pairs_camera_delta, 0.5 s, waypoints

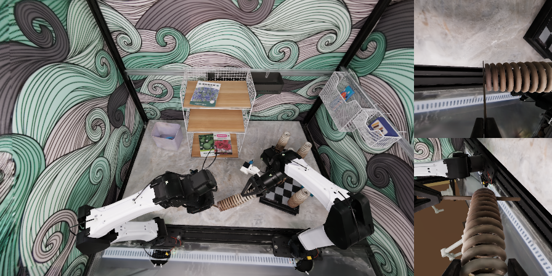R 157 233 689, -80 59 11, 44 45 78, 43. L 10 253 647, 45 48 75, 87 -43 -25, 3. Camera 897, -2 -62 -79

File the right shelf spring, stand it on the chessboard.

R: position x=+0 y=+0 z=+1 rotation rx=+0.3 ry=+0.1 rz=-0.3 grip=-21 | L: position x=+27 y=+25 z=+44 rotation rx=-0.2 ry=-0.7 rz=+0.6 grip=-3
